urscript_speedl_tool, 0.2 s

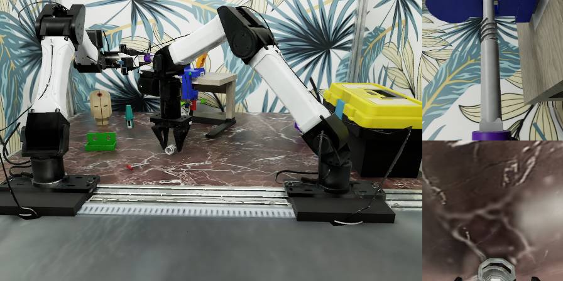R -113 332 920, -1 100 1, 92 1 -39, 46. L -226 114 1217, 95 0 32, 1 100 -1, 26. Camera 354, 0 32 95, 100 0 0

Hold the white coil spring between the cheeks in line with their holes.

speedl(in_tool([0.000, 0.000, 0.000, 0.00, 0.00, 0.00]), a=5) # right
rq_move(144) # right
speedl(in_tool([0.000, 0.000, 0.000, 0.00, 0.00, 0.00]), a=5) # left
rq_move(255) # left
